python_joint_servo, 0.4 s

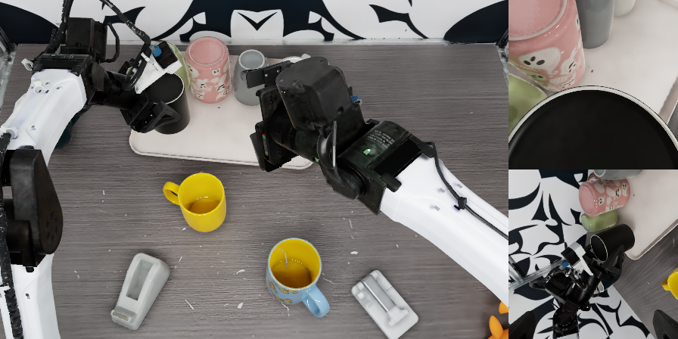R joints 41 96 89 -26 4 104, 390 13 285, 67 49 -56, -56 -16 -81, 93. L joints -2 131 109 -42 36 52, 527 180 102, 31 -61 -73, -89 -46 1, 81. Camera 1 19 860, 45 -1 -89, -1 -100 0
right.servo_j([0.711, 1.682, 1.545, -0.457, 0.063, 1.814])
right.gripper.move(0.093)
left.servo_j([-0.035, 2.294, 1.910, -0.740, 0.632, 0.909])
left.gripper.move(0.081)

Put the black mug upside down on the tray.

right.servo_j([0.696, 1.661, 1.495, -0.391, 0.078, 1.808])
right.gripper.move(0.094)
left.servo_j([-0.041, 2.299, 1.900, -0.724, 0.635, 0.908])
left.gripper.move(0.065)
